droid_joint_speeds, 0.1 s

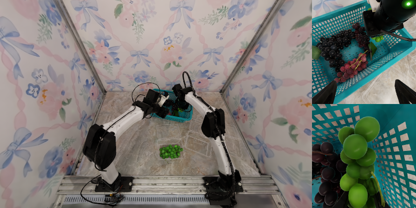R joints 24 143 135 -69 18 50, 508 -138 70, 29 -20 -93, -48 -88 4, 29. L joints -30 101 82 -26 11 8, 408 25 184, 49 -52 -70, -69 -72 5, 88. Camera -49 74 797, 63 0 -78, 0 -100 0

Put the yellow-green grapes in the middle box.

[0.00, 0.03, 0.02, -0.01, 0.00, 0.00, 0.74, 0.00, 0.00, 0.00, 0.00, 0.00, 0.00, 0.06]
